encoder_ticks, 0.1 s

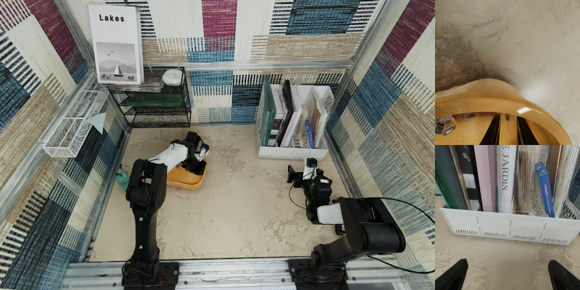R joints -3 87 15 61 -1 -2, 377 -316 110, 97 -2 -22, -1 -100 3, 89. L joints -18 121 90 -47 10 12, 416 139 29, 12 -23 -96, -52 -84 14, 21. Camera -106 52 891, 62 0 -78, -2 -100 -1
2017,3042,2218,2740,2031,2025,89,1847,3423,3071,1512,2165,2185,21

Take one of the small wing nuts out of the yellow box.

2017,3042,2218,2740,2031,2025,89,1849,3431,3071,1526,2166,2191,19
